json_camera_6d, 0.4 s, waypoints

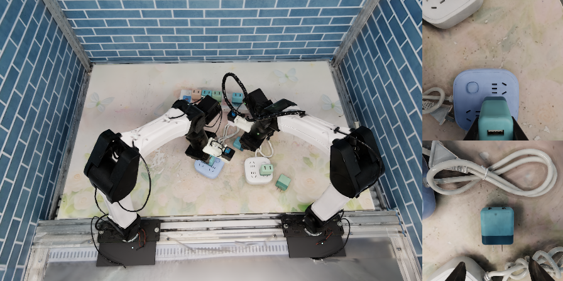R 137 -1 934, -22 33 92, 55 -74 39, 60. L -10 59 877, 28 58 77, -47 78 -42, 26. Camera 901, 1 -46 -89
{"right": {"position": [0.137, -0.001, 0.934], "rotation": [-0.805, -0.593, 0.018, 0.551, -0.736, 0.393], "gripper": 0.060}, "left": {"position": [-0.010, 0.059, 0.877], "rotation": [0.840, 0.243, -0.486, -0.467, 0.781, -0.416], "gripper": 0.026}}

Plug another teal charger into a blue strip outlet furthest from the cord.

{"right": {"position": [0.130, 0.008, 0.959], "rotation": [-0.805, -0.593, 0.022, 0.552, -0.735, 0.394], "gripper": 0.060}, "left": {"position": [0.001, 0.067, 0.878], "rotation": [0.837, 0.243, -0.491, -0.467, 0.786, -0.406], "gripper": 0.000}}
